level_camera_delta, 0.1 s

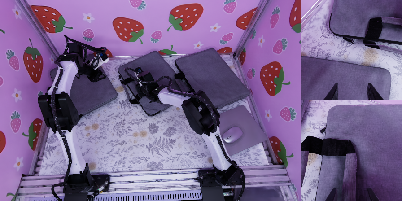R -71 853 581, -39 65 65, 86 1 51, 38. L -275 774 600, 42 83 37, 63 2 -78, 39. Camera 910, -1 87 49, 100 2 0

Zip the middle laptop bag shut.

R501486491495499498501 L499511493493501502499
